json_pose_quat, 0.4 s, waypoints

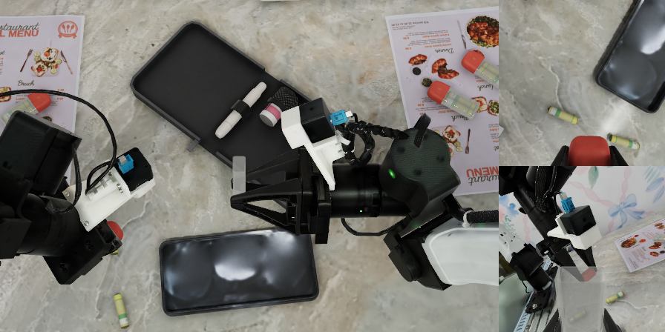R 232 -1 177, -1 100 -1, 89 1 -45, 25. L 202 162 111, 17 -33 -93, -82 -58 6, 28. Camera 3 -4 850, 36 0 -93, 0 -100 0
{"right": {"position": [0.232, -0.001, 0.177], "rotation": [0.602, -0.603, -0.376, -0.364], "gripper": 0.025}, "left": {"position": [0.202, 0.162, 0.111], "rotation": [0.113, 0.875, -0.447, 0.152], "gripper": 0.028}}

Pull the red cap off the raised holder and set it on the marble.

{"right": {"position": [0.235, -0.002, 0.179], "rotation": [0.596, -0.605, -0.372, -0.374], "gripper": 0.000}, "left": {"position": [0.171, 0.215, 0.031], "rotation": [-0.050, 0.823, -0.560, -0.075], "gripper": 0.000}}
